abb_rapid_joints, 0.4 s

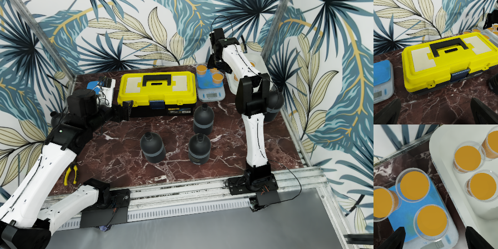R joints 8 132 127 -59 15 32, 552 -263 141, 45 -19 -87, -44 -90 -3, 73. L joints -24 50 52 -29 -1 0, 289 184 279, 82 -33 -47, -38 -93 0, 86. Camera -181 -28 852, 51 -4 -86, -10 -99 -2
T_ROB_R: MoveAbsJ [8.1,131.7,127.5,-59.3,15.2,31.6], vmax, fine, tool0;
T_ROB_R: g_MoveTo 73.2;
T_ROB_L: MoveAbsJ [-23.8,50.1,52.1,-28.7,-1.4,-0.4], vmax, fine, tool0;
T_ROB_L: g_MoveTo 86.2;

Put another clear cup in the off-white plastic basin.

T_ROB_R: MoveAbsJ [10.5,137.1,138.0,-69.3,20.2,41.7], vmax, fine, tool0;
T_ROB_R: g_MoveTo 72.7;
